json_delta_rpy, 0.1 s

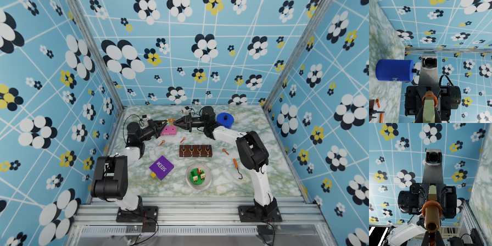R 399 118 238, -8 100 2, 0 2 -100, 6. L 408 172 238, 63 -78 -1, 2 1 100, 8. Camera -116 65 884, 62 0 -78, 0 -100 -1

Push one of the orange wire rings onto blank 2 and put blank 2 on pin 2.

{"right": {"position": {"x": -0.1, "y": 1.4, "z": -0.3}, "grip": 0.00}, "left": {"position": {"x": 0.0, "y": 0.8, "z": 0.0}, "rotation": {"roll": -0.1, "pitch": 0.0, "yaw": -0.3}, "grip": 0.00}}
